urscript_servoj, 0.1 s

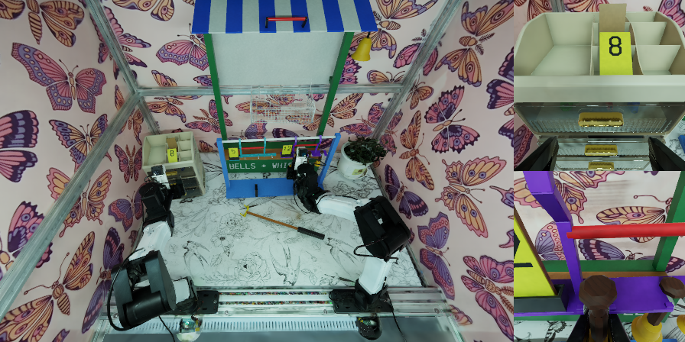R joints 30 107 62 35 28 5, 502 -108 214, 99 3 -16, 3 -100 -2, 12. L joints 19 75 37 23 10 4, 399 414 222, 95 15 -26, 15 -99 0, 75. Camera -115 62 903, 63 0 -78, -1 -100 -1
servoj([0.5297, 1.8706, 1.0849, 0.6101, 0.4825, 0.0874]) # right
rq_move(219) # right
servoj([0.3337, 1.3094, 0.6444, 0.3958, 0.1783, 0.0613]) # left
rq_move(39) # left

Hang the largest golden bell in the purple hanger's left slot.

servoj([0.5230, 1.9123, 1.1135, 0.5841, 0.4668, 0.0846]) # right
rq_move(239) # right
rq_move(36) # left
